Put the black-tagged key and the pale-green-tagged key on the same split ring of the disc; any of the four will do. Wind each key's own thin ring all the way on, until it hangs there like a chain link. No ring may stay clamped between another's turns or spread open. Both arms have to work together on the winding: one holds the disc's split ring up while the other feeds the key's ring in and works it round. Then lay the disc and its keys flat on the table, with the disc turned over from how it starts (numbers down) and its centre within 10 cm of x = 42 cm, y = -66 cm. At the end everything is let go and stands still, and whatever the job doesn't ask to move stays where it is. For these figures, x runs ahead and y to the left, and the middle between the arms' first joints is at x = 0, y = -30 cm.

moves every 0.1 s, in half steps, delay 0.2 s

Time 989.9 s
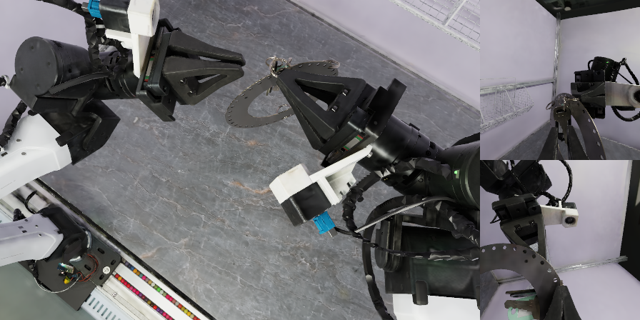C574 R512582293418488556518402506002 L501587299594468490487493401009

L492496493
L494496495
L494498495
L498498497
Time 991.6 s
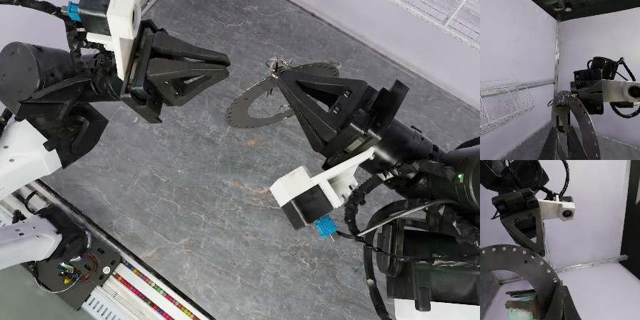C574 R512581292418488556519402508002 L496586298595468492490495401009

R535524497463510517499 L465554520496484528500
R538532494459512518499 L465556520495484531500
R538534492457512519499 L465558520495484531500
R540534490457512519499 L464560519494486532500
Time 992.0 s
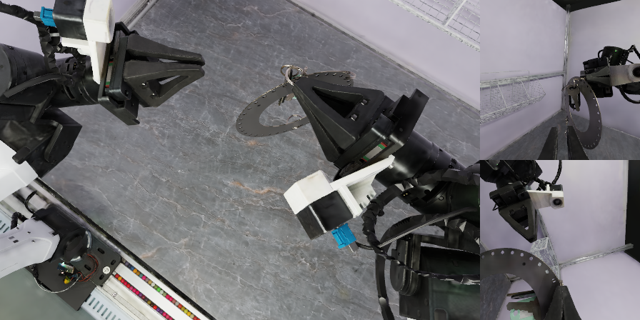C574 R516581290421491561525405518002 L489589301597477501500495400009

R542536489455512520499 L463562520492486530500
R543540488455512520499 L461562518492486530540
R545542487453512520499 L462558516494486529540
R547544486453512520499 L461554514496486528523
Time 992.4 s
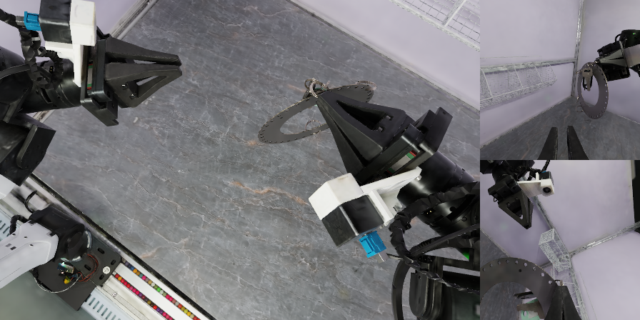C574 R522582287426495567535412532002 L482595304599489511511494401018

R548546485454514521499 L459548512497488530500
R549546482455514520499 L458542511498488528500
R547548480455514520499 L457536509500488527500
R549550479454514521499 L458536504499490526500
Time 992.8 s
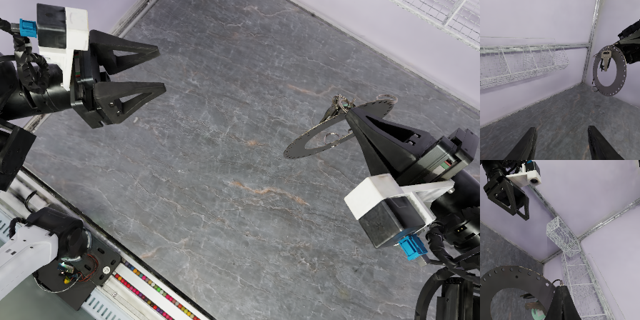C574 R530585284432502573545423545002 L475603307598502522522493403050

R549552476452514523499 L460536502499490526500
R553556474452516523499 L466532500499494523500
R555556470453516524499 L470528497500496520500
R557556466453518524499 L479520495499498516500
